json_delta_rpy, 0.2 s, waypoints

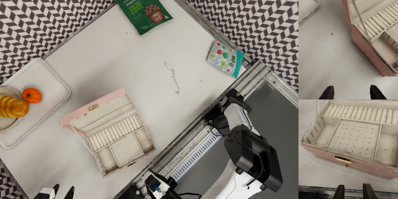R 39 120 126, 80 12 -59, 6 -99 -13, 21. L 198 347 166, 47 -56 -68, -76 -64 0, 44. Camera 155 17 752, 13 -13 -98, -67 -74 1

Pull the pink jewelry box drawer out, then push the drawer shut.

{"right": {"position": {"x": -10.4, "y": 7.3, "z": -9.3}, "rotation": {"roll": -2.7, "pitch": 0.1, "yaw": 0.4}}, "left": {"position": {"x": 1.0, "y": 0.3, "z": 0.5}, "rotation": {"roll": -0.4, "pitch": -0.6, "yaw": 0.8}, "grip": 0.49}}
